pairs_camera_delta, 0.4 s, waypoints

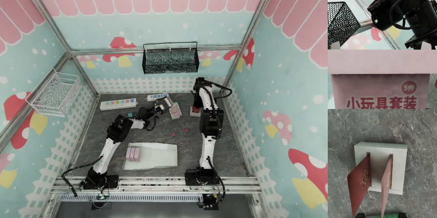R 250 -25 1011, 9 44 89, -14 89 -43, 29. L 27 -51 965, 84 -54 -7, 54 83 13, 65. Camera 922, -2 -60 -80

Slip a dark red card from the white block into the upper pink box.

R: position x=+1 y=+19 z=+17 rotation rx=-3.0 ry=-0.6 rz=+1.0 grip=+1 | L: position x=+0 y=+0 z=+0 rotation rx=+0.0 ry=+0.0 rz=+0.1 grip=-4
